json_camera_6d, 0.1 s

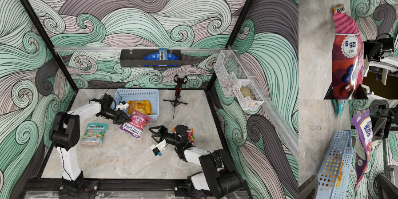R 18 196 832, -89 -18 43, -19 -71 -68, 76. L -122 131 863, 93 37 9, 29 -53 -80, 22. Camera 912, 0 -64 -77
{"right": {"position": [0.018, 0.196, 0.832], "rotation": [-0.424, 0.685, -0.592, -0.188, -0.706, -0.683], "gripper": 0.076}, "left": {"position": [-0.122, 0.131, 0.863], "rotation": [0.249, -0.767, 0.592, 0.286, -0.525, -0.801], "gripper": 0.022}}

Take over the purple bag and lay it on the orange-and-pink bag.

{"right": {"position": [0.018, 0.196, 0.832], "rotation": [-0.425, 0.688, -0.589, -0.188, -0.703, -0.686], "gripper": 0.076}, "left": {"position": [-0.119, 0.143, 0.869], "rotation": [0.259, -0.735, 0.626, 0.288, -0.560, -0.777], "gripper": 0.000}}
